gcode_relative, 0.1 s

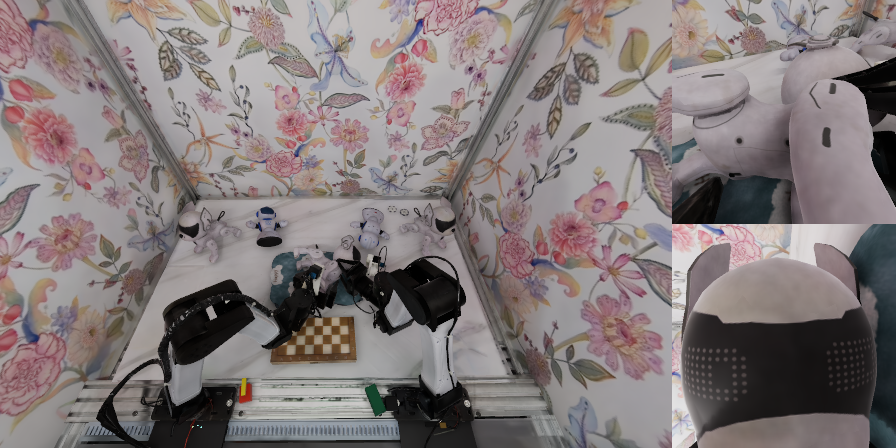R 365 -72 68, 70 71 -11, -11 -6 -99, 60. L 335 -13 54, 87 -40 -29, -42 -91 -2, 96. Camera -52 -59 796, 64 0 -77, 0 -100 0

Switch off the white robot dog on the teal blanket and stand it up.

T1 G91 G1 X0.0 Y0.0 Z0.0 A0.0 B0.0 C0.0 S19.2
T2 G91 G1 X-0.5 Y-0.2 Z-0.1 A0.0 B0.0 C0.0 S96.6
